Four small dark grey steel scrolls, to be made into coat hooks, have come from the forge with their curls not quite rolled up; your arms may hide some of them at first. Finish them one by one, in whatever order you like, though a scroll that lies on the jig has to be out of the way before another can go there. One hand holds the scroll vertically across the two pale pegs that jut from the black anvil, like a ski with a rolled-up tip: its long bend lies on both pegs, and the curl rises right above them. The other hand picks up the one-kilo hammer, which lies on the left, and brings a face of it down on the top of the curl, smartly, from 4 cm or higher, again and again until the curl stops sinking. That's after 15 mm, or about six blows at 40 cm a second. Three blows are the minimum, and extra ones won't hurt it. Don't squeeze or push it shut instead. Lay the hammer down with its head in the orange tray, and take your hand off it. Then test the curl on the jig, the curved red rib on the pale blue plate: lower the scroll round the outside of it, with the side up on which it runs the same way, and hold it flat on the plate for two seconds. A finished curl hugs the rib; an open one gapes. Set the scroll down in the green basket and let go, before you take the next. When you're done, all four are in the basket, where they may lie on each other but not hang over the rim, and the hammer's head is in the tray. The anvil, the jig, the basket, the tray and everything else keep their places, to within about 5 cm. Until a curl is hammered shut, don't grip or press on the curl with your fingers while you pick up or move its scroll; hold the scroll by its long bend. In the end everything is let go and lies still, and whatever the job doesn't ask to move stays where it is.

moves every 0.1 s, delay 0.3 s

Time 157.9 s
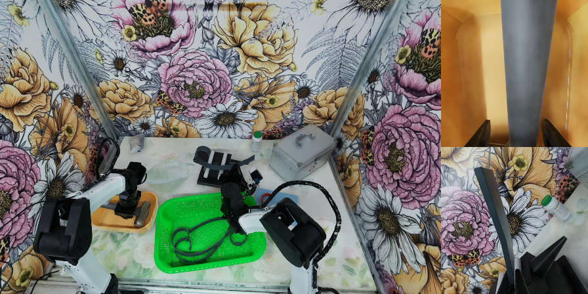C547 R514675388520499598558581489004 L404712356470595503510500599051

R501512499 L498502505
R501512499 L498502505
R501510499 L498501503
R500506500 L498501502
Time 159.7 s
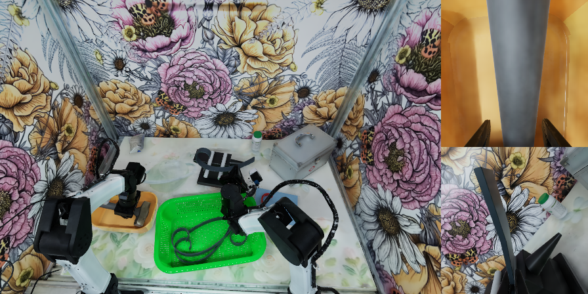C547 R514677388519500598558581489004 L403712358470595505512499599034

L500500499499500500474
L500499499499500500474
L497486503502500502490
L494472507505499504490
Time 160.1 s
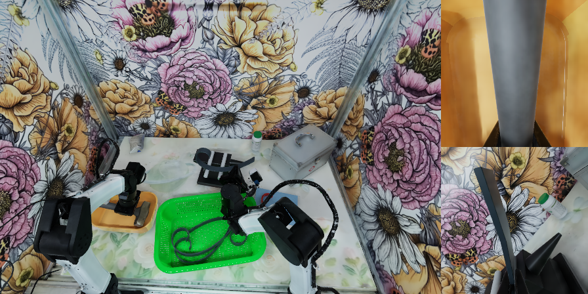C547 R514677388519500598558581489004 L403712358470595505511498599026

L494459504504499504490
L494446502503500504490
L494428506507500504490
L495415508509499503490
L499407513514499502490
L503404515518500501490
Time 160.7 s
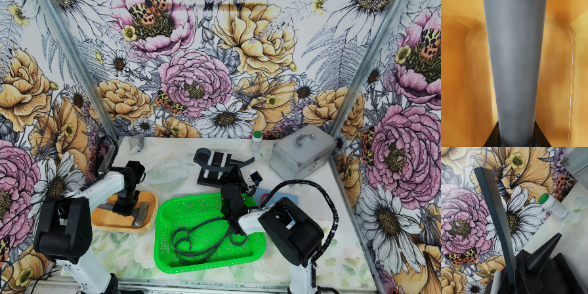C547 R514677388519500598558581489004 L403707356469595499511505599026

L513410527527501498490
L523417537534502495490
L534422546540504491490
L542422555545506488490
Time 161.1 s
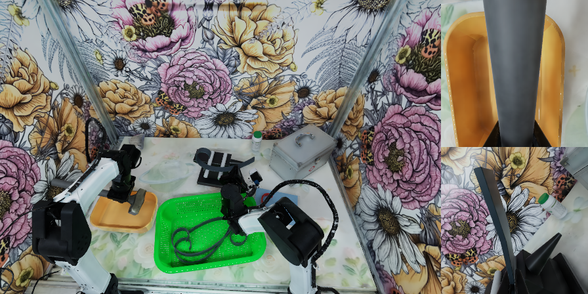C547 R514677388519500598558581489004 L404687362470595507510496599026

L546416559549506486490
L548407563553507484490
L550396563555507482490
L551386563558508480490
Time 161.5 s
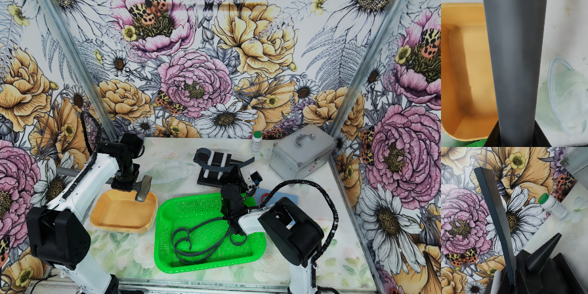C547 R514677388519500598558581489004 L414679370477594525515478596026

L552377561559508478490
L554368559561509476490
L553363554560509475490
L553357550560510474490
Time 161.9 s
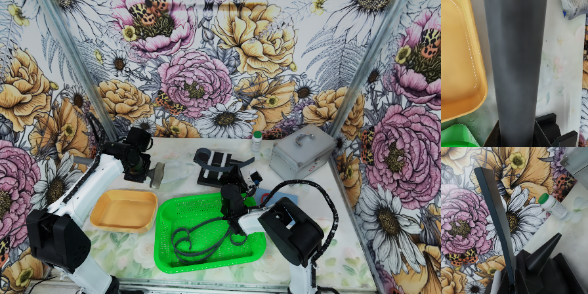C547 R514677388519500598558581489004 L427672381490587547518455587026

L544364541555508477490
L537372534550507479490
L526379528545504482490
L519383524542503483490
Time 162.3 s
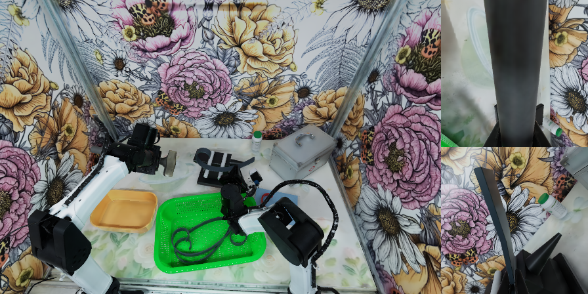C547 R514677388520500598558581489004 L439665389503578563518438576026

L515385522541502483490
L514386522541502483490
L514386522540502483490
L514386523541502484490
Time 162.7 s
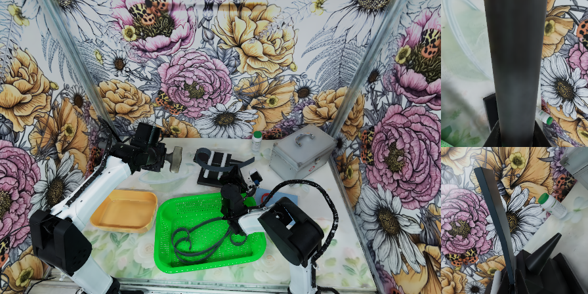C547 R514677388520500598558581489004 L442664390507575565519435573026

L513387522540501484490
L511394521538501485490
L510408519534501487490
L509430519528501490490
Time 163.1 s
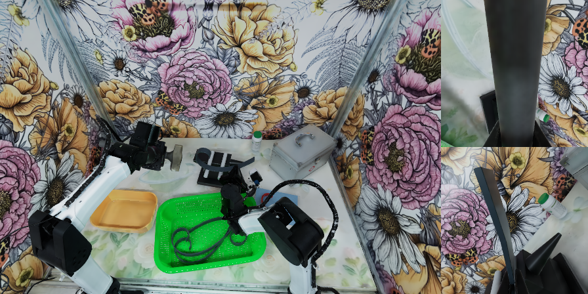C547 R514677388520500598558581489004 L443658391509572569517430570026

L509453520522501492490
L509473521516500494490
L508482521512500496490
L508485519511500496490
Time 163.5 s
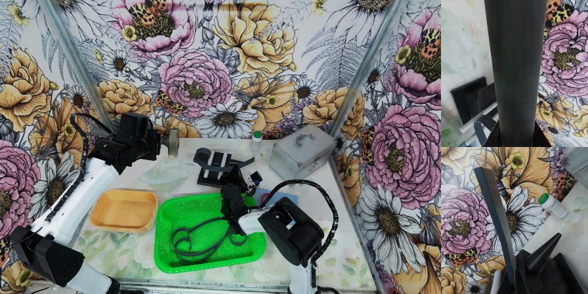C547 R514677388520500598558581489004 L444640391515556581511417555026

L507486518510500496490
L506488517509500497490
L506490515508500497490
L504492512507500498490
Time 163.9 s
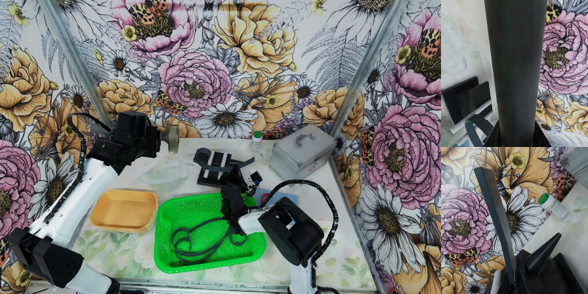C547 R514677388520500598558581489004 L444638393516553583510415552026

L503492508506500498490
L502492505505500498490
L501491504504500498490
L501490504505500499490
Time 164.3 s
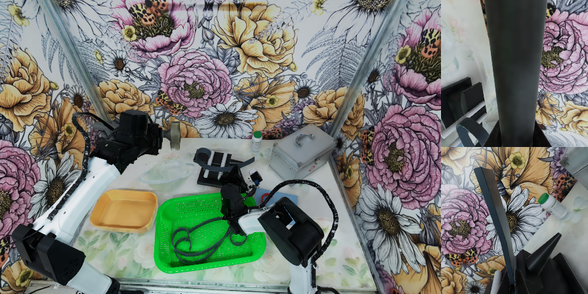C547 R514677388520500598558581489004 L445638396516550585509413549026

L501490504505500499490
L501490504505500499490
L501490504504500498490
L501490503504500498490
L501489503505500498490
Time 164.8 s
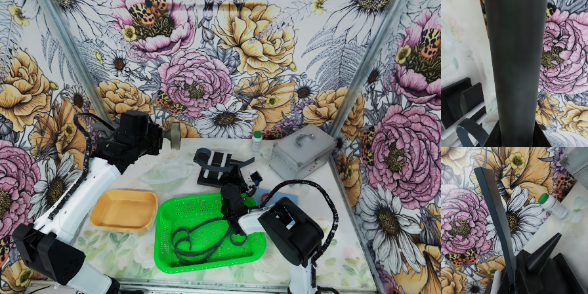C547 R514677388520500598558581489004 L445638396516550585509414549026

L502489504504500498490
L505478508512499497490
L509466512520497495490
L518458512528497494490
L524452508533497493490
L528447503536497492490
L528440498538498491490
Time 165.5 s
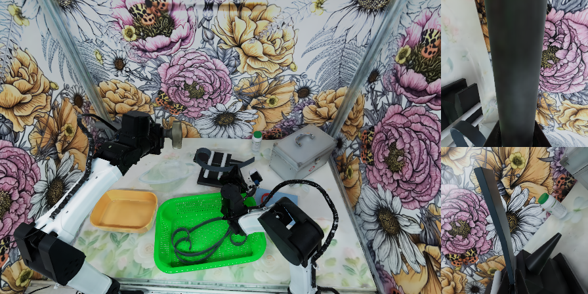C547 R514677388520500598558581489004 L448637398516544589508410543026

L526437496538498491490
L522436495537497490490
L517448496529497492490
L513464498521498494490
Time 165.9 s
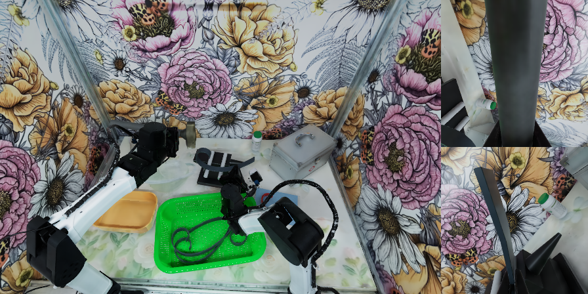C547 R514677388520500598558581489004 L462638399520525595507403524026

L506473500515498495490
L499481502511498496490
L497486504508498497490
L497487503507498498490
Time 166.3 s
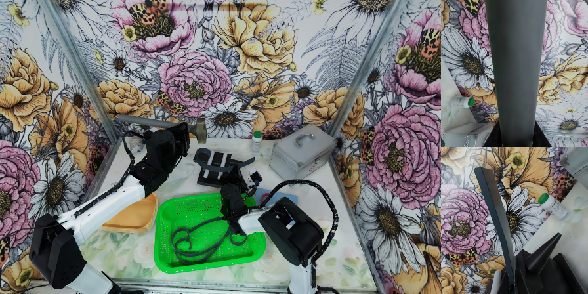C547 R514677388520500598558581489004 L469630397522507597503400506026

L498486503507499498490
L498485502507499498490
L498484502507499497490
L498484502507499496490
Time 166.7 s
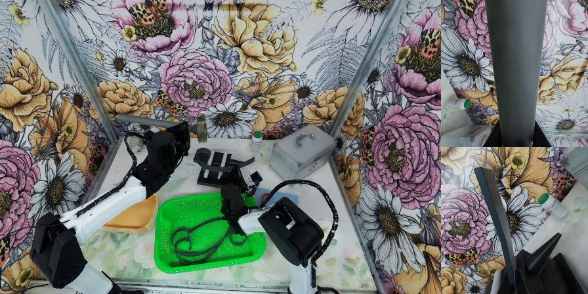C547 R514677388520500598558581489004 L469631397521506598503400505026

L498484501507499496490
L498483501507500496490
L499482500507500495490
L499482500507500495490
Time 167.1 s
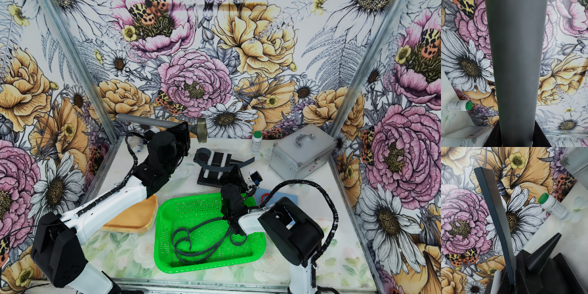C547 R514677387520500598558581489004 L469631398521506598504400505026

L501482499507500495490
L501482499507501495490
L501482499507501495490
L500521501509500493490
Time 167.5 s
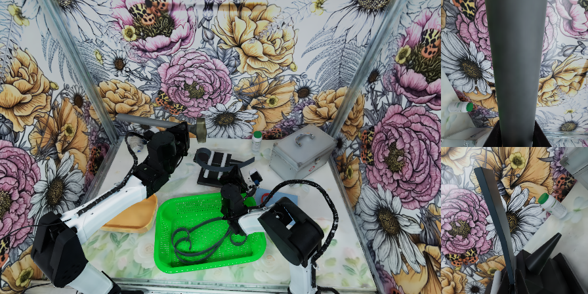C547 R514677387520500598558581489004 L468632398520506598505400505026

L500561502512499491490
L500564502510499492490
L501547504507499494490
L500471503507499497490
L499431502
L499424502
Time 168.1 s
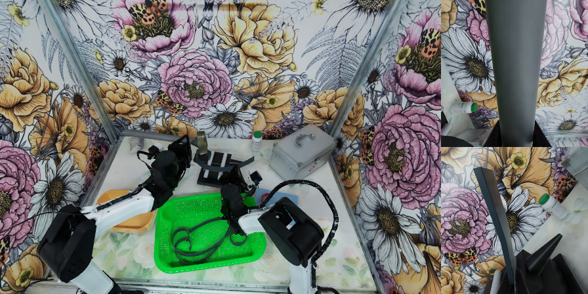C547 R514677388519500598559580489004 L468647398520495598495400496026

L497419497504500500490
L495480492506500497490
L494545490505501498490
L495561492503501499490
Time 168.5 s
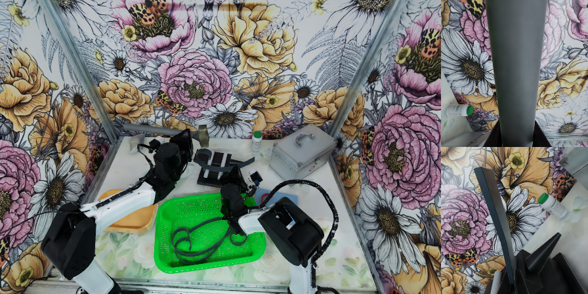C547 R514677387520500598557581488004 L470637401519499598499400499026

L498553497
L501474501504500498490
L501429502
L501421501
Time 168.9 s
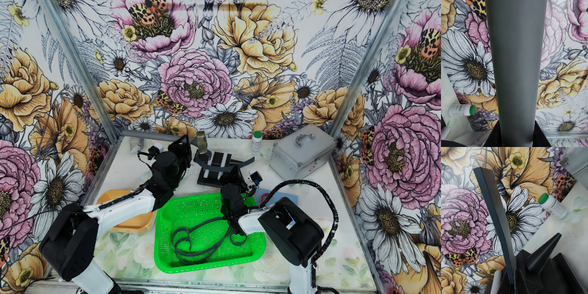C547 R514677388519500598559580489004 L467648398518496598495400496026

L499417497505501499490
L496478491507501497490
L495544489505501498490
L496561492503501499490
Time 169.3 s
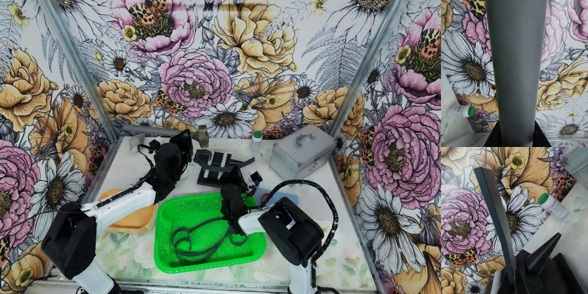C547 R514677387520500598557581489004 L469637401518499598499400500026

L499554497
L502475501504501498490
L502427501503501501490
L501419501
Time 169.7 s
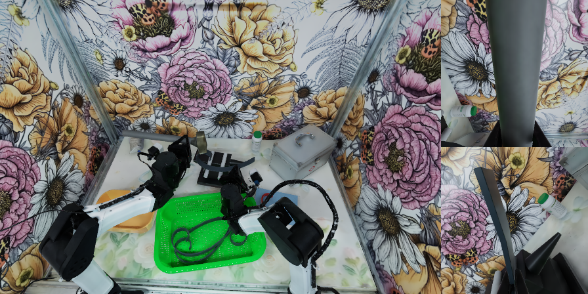C547 R514677387520500598559580489004 L467649398518496598495400497026

L499415496505501499490
L495476491508501496490
L494541489506501497490
L496559492504501498490
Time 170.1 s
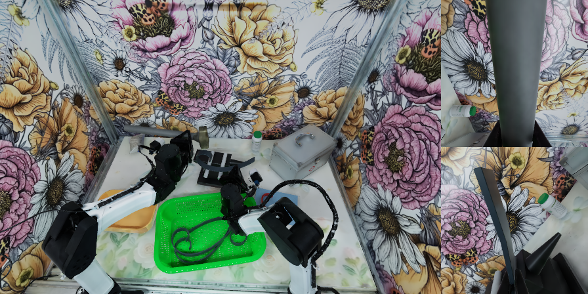C547 R514677387520500598557581489004 L469639401518500598499400500026

L499553497
L502475501504501498490
L503428501502501502490
L503420501
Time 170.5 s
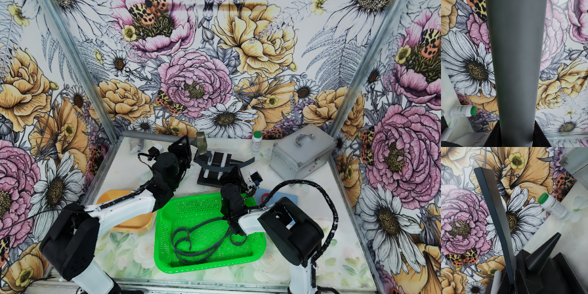C547 R514677387519500598559580489004 L467649398517496598495400497026

L500416496505501499490
L496476490508501496490
L495542488506502497490
L497560491504502498490
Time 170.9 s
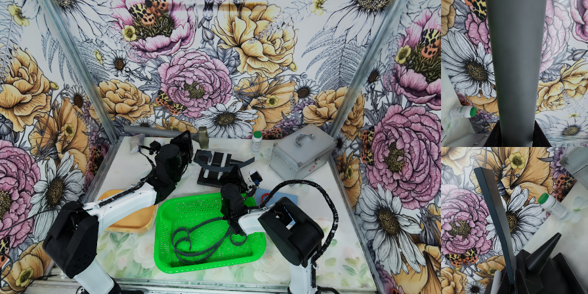C547 R514677387520500598558581489004 L469639402517500598500400500026

L500554496
L503475501504501498490
L508430500501503502490
L508422499501503503490
